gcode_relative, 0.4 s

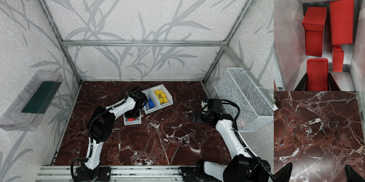R 294 -356 137, 47 -9 -88, -18 -98 0, 91. L 346 100 60, 14 18 -97, 11 -98 -16, 31. Camera -106 58 904, 63 0 -78, 0 -100 0

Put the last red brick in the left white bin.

T1 G91 G1 X0.0 Y0.0 Z0.0 A0.0 B0.0 C0.0 S92.6
T2 G91 G1 X1.4 Y-1.3 Z0.0 A0.0 B-0.3 C0.0 S46.0
